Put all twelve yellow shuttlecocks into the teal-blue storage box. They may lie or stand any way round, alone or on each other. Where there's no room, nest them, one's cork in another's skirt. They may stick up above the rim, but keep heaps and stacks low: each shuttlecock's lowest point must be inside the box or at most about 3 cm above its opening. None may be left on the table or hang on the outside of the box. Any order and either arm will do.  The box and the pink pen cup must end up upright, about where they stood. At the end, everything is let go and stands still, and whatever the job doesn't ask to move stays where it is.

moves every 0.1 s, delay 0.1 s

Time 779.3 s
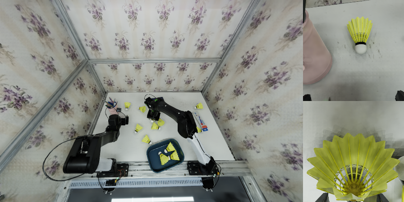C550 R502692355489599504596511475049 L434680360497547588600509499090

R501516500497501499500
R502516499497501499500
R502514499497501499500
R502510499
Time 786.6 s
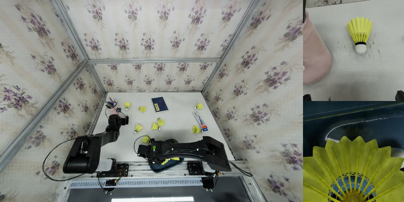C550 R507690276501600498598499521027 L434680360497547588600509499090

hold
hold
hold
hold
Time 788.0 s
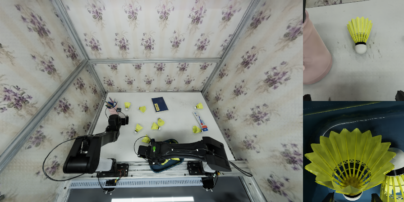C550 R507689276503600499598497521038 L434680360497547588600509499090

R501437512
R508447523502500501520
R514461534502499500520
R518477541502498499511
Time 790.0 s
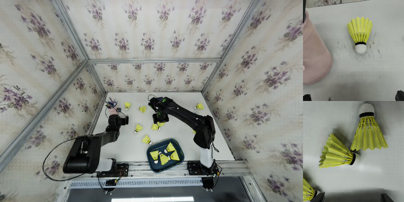C550 R516670338499600508598499520057 L434680360497547588600509499090

R503513541503495501500
R503520537503495501500
R501525536503495502500
R496530531504496503500
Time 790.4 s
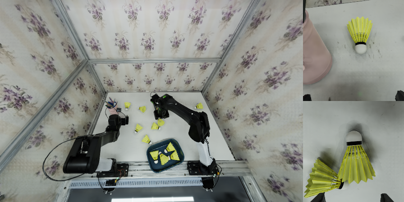C550 R519676349501600507598497521057 L434680360497547588600509499090

R493530526505496503500
R493524518505496503500
R494523513503497503500
R494521511503497503500
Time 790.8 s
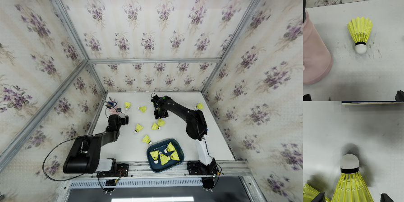C550 R519685355500600509597498523057 L434680360497547588600509499090

R495521510502498502500
R496519509502498502500
R497516508
R497513507
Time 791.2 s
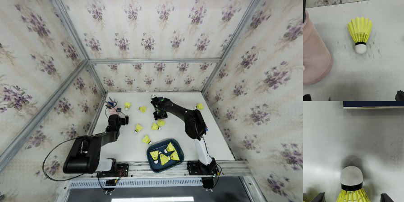C550 R518691356499599511597498524057 L434680360497547588600509499090

R498510507
R498510507
R499512506
R499513505
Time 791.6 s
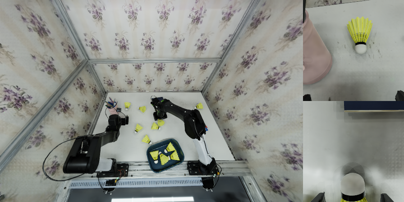C550 R517693357499599512597499524057 L434680360497547588600509499090

R500511504
R500508504
R499505504
R499504505
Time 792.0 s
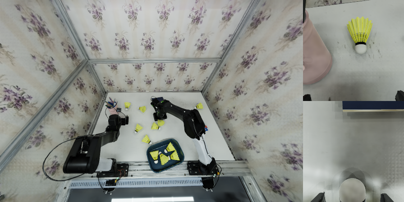C550 R517695357499599511597498524057 L434680360497547588600509499090

R500504504
R500503503
R499502502
hold
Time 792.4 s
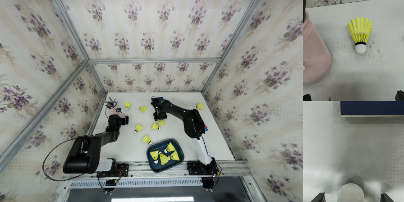C550 R518696358498599512597499525057 L434680360497547588600509499090

hold
hold
hold
hold
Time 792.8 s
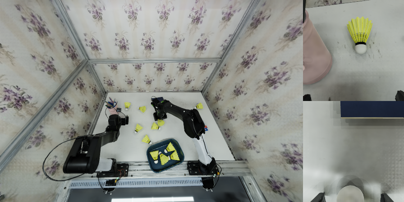C550 R518696358498599512597499525057 L434680360497547588600509499090

hold
R499499499499500500460
R500499499499500500460
R500499500500500500477
R500499500500500500489
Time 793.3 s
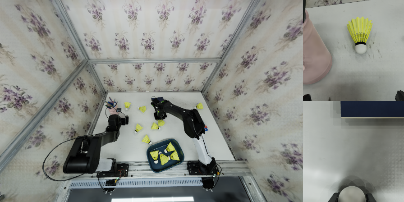C550 R518696358498599512597499525027 L434680360497547588600509499090

R500499500500500500490
R500499500500500500490
R500482496499499500490
R501466493499497499490
R501457484499494499490
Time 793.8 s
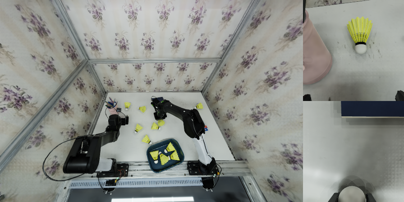C550 R518695358499599511597499525027 L434680360497547588600509499090

R503454475499491498490
R504457464498490498490
R502458459499489499490
R504466455499489499490
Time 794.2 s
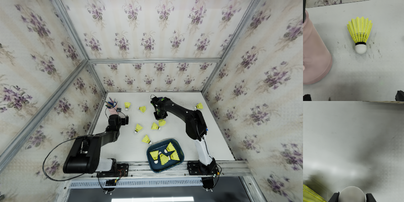C550 R518686352500600509595497532027 L434680360497547588600509499090

R506474454498490499490
R506478454498490499490
R504479456499490499490
R504478456499490500490
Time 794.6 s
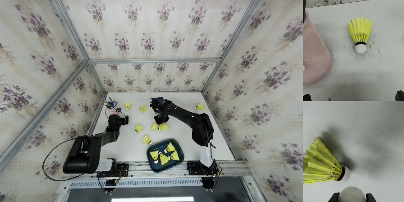C550 R519680339502600505591496542027 L434680360497547588600509499090

R504477456499490500490
R505478456499490500490
R506479456499490500490
R506480455498491500490
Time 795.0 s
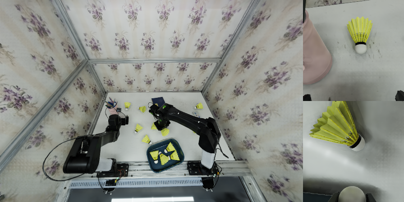C550 R519675326502600504585496552027 L434680360497547588600509499090

R507481455498491499490
R507482455498491499490
R508484454498491499490
R509488453497492500490
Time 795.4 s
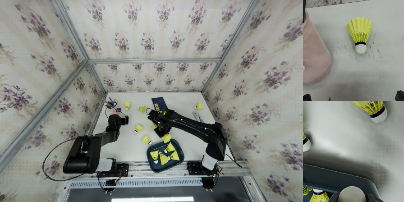C550 R519671312504600502579496561027 L434680360497547588600509499090

R509492454497493500490
R509501456497493500490
R508508459497493500490
R506519469498494500490
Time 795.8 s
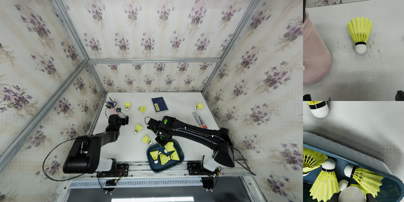C550 R521671298506600498571497570027 L434680360497547588600509499090

R502523480499495502490
R499519490500497504490
R497515496501499505490
R495512499501500505490
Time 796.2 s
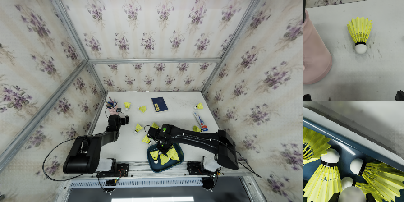C550 R523680291509599495567497574027 L434680360497547588600509499090

R496512499501500505490
R497511499501500504490
R498510499501500503490
R498509499
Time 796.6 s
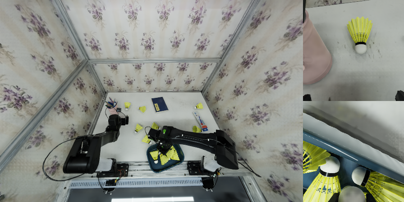C550 R522684291507600496567499574027 L434680360497547588600509499090

R499506499
R500507498
R500508498
R501510498
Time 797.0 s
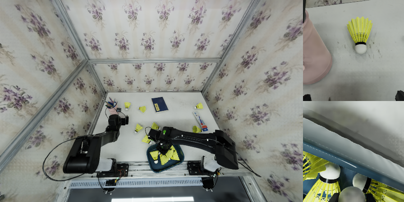C550 R522686292505600496567499574027 L434680360497547588600509499090

R501508497
R501506497
R501503498
R501502497
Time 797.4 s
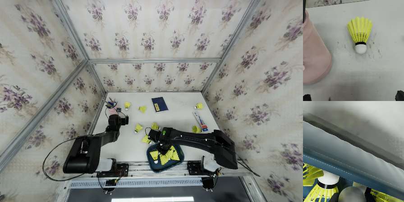C550 R521687292505600497567499574027 L434680360497547588600509499090

R502502497
R502502497
R502501497
hold
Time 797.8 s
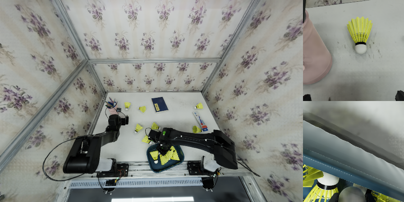C550 R522688291505600496567499574027 L434680360497547588600509499090

hold
hold
hold
hold
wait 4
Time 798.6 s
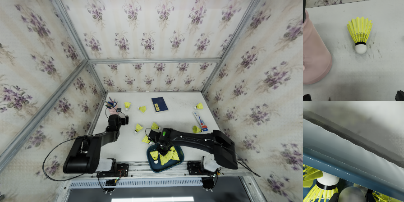C550 R522688291506600496567499574027 L434680360497547588600509499090

hold
hold
hold
hold
R500500500500500500514
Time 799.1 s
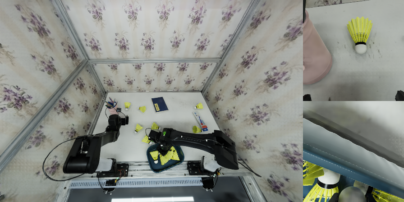C550 R522688291505600496567499574027 L434680360497547588600509499090

R500500500500500500512
R500500500500500500508
hold
hold
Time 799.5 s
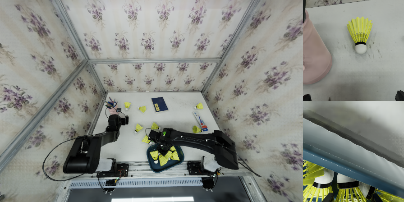C550 R522688291505600496567499574038 L434680360497547588600509499090

hold
R500484501
R499467501
R497456511500496500500
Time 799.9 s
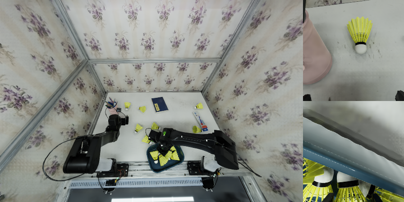C550 R522687291505600496567499574038 L434680360497547588600509499090

R495452520501492501500
R499467529500489499520
R504483536499488497520
R504498539499486496511
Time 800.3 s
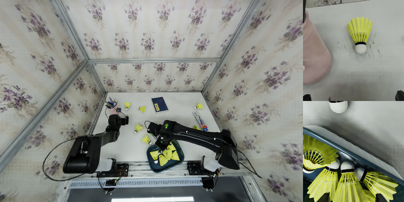C550 R518672297500600499564501577052 L434680360497547588600509499090

R501508540499485496500
R497510540499484497500
R495509542500484498500
R494509544501484499500
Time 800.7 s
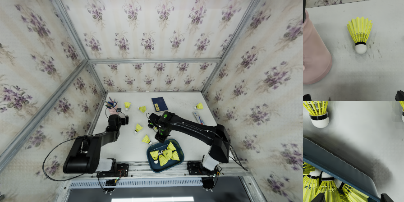C550 R518673309501600497556502583057 L434680360497547588600509499090

R495510544501484499500
R495511544501484499500
R495512545501485499500
R495517543501485498500
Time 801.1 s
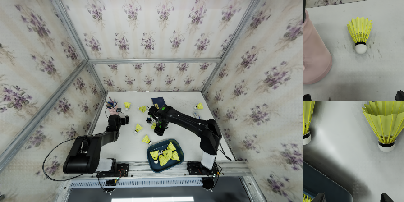C550 R516675322500600498545502589057 L434680360497547588600509499090

R496521541501485498500
R498530532500486498500
R498534525501488499500
R499530518501490499500
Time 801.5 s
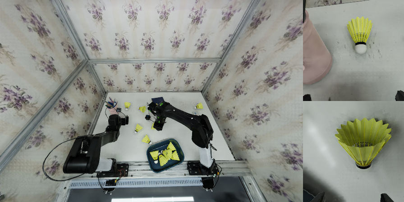C550 R515681333501600498535501594057 L434680360497547588600509499090

R499529512501493499500
R500529508500496498500
R502529507500497498500
R502528506
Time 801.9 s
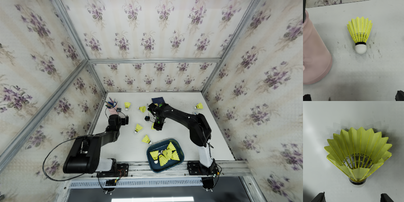C550 R514686335500600500530501596057 L434680360497547588600509499090

R502525506
R502522506
R502522506
R503522505
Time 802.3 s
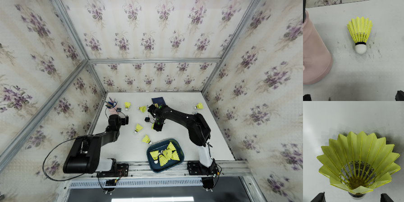C550 R514690335499600500529500596057 L434680360497547588600509499090

R504523505499499497500
R504520504499499497500
R504517504499499497500
R504514504
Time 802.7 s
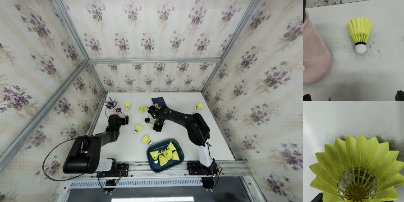C550 R514693335499600500529500596057 L434680360497547588600509499090

R504513504499499497500
R505513503499499497500
R505513503498499497500
R505511503
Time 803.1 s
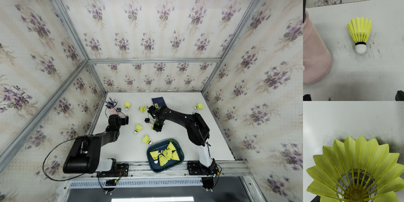C550 R514694336500600500528500596057 L434680360497547588600509499090

R503507502
R501501502
R499498501
R499498501
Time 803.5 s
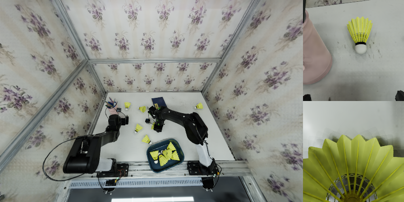C550 R515697336502600498528501596057 L434680360497547588600509499090

R499498501
R499498501
R499498500
R499498501
R499498501
R499498501
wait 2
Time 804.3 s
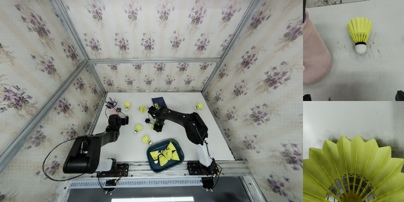C550 R515696336502600499528501596057 L434680360497547588600509499090

hold
R500499499500500500460
R500499499500500500460
R500499499500501500477
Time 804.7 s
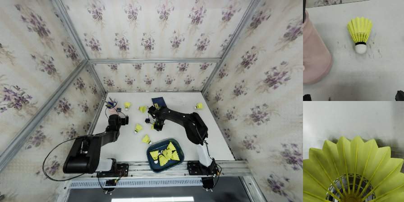C550 R515696336502600499528501596033 L434680360497547588600509499090

R500499499500500500489
R500499499500500500489
R500499499500500500489
R500483497500500501490
R499467495501499503490
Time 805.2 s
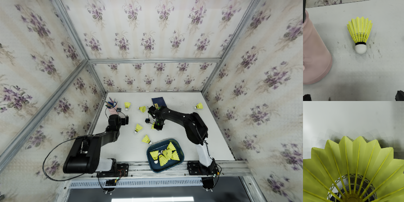C550 R515696336502600499528501596027 L434680360497547588600509499090

R498455485501498506490
R497448475502497509490
R496454465502496510490
R496467456500495509490
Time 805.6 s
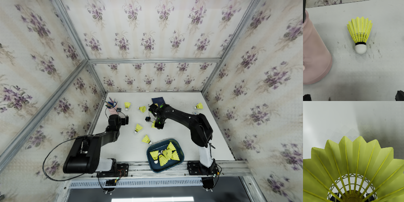C550 R515685334497600502527499596027 L434680360497547588600509499090

R497481453498496508490
R496486455498497508490
R495486457499498509490
R492484458501498511490
